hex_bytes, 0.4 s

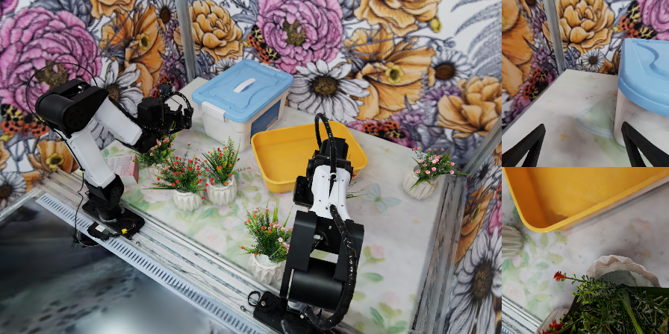R 148 693 530, -11 90 42, 97 18 -14, 11. L -255 680 923, 25 21 95, 97 -1 -25, 95. Camera 810, 0 73 69, 100 0 0

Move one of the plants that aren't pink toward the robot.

6BC78097A8487C876AFFF800800800800800800000
